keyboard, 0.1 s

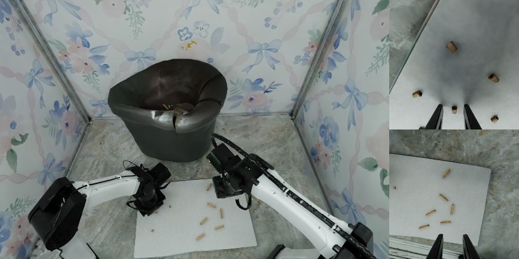R 76 686 334, -10 95 31, 98 3 22, 24. L -199 853 331, -1 100 -1, 74 1 67, 25. Camera 876, -3 75 66, 100 4 0

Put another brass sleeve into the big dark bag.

R> f14 s2 k2 e1 l1 L> f1
